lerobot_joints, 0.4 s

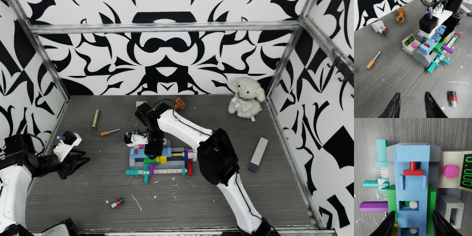R joints 45 132 120 -71 -9 -45, 329 53 94, -1 20 -98, 100 0 -1, 51. L joints 28 61 48 -54 51 64, 248 281 197, 55 -61 -58, -75 -66 -1, 30. Camera -130 -47 861, 64 -1 -77, -1 -100 0
{"right_j1.pos": 44.5, "right_j2.pos": 132.3, "right_j3.pos": 120.4, "right_j4.pos": -70.6, "right_j5.pos": -8.7, "right_j6.pos": -44.7, "right_grip.pos": 57, "left_j1.pos": 28.2, "left_j2.pos": 61.2, "left_j3.pos": 48.4, "left_j4.pos": -54.1, "left_j5.pos": 51.5, "left_j6.pos": 63.9, "left_grip.pos": 33}

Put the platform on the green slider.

{"right_j1.pos": 45.7, "right_j2.pos": 127.6, "right_j3.pos": 125.0, "right_j4.pos": -78.4, "right_j5.pos": -6.3, "right_j6.pos": -32.7, "right_grip.pos": 65, "left_j1.pos": 28.2, "left_j2.pos": 61.2, "left_j3.pos": 48.4, "left_j4.pos": -54.1, "left_j5.pos": 51.5, "left_j6.pos": 63.9, "left_grip.pos": 34}
